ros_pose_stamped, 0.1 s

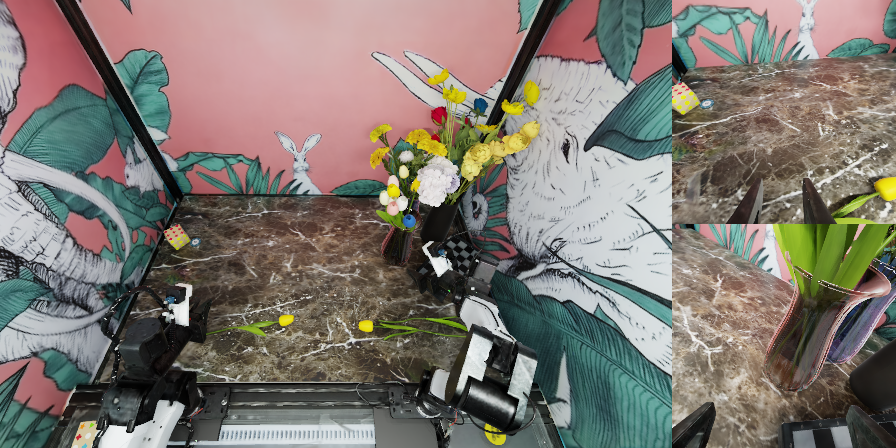R 339 -322 148, 78 49 -40, 58 -80 16, 93. L 195 273 180, 92 -17 -35, -18 -98 0, 28. Camera -118 -53 882, 63 -2 -77, 0 -100 2
right_pose: {position: {x: 0.3387, y: -0.3220, z: 0.1485}, orientation: {x: -0.780, y: -0.300, z: -0.539, w: 0.107}}
right_gripper: {position: 0.0931}
left_pose: {position: {x: 0.1952, y: 0.2733, z: 0.1800}, orientation: {x: 0.819, y: -0.072, z: 0.567, w: 0.052}}
left_gripper: {position: 0.0280}

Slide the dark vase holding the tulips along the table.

right_pose: {position: {x: 0.3537, y: -0.3306, z: 0.1644}, orientation: {x: -0.741, y: -0.275, z: -0.598, w: 0.134}}
right_gripper: {position: 0.0938}
left_pose: {position: {x: 0.1951, y: 0.2733, z: 0.1797}, orientation: {x: 0.819, y: -0.072, z: 0.566, w: 0.052}}
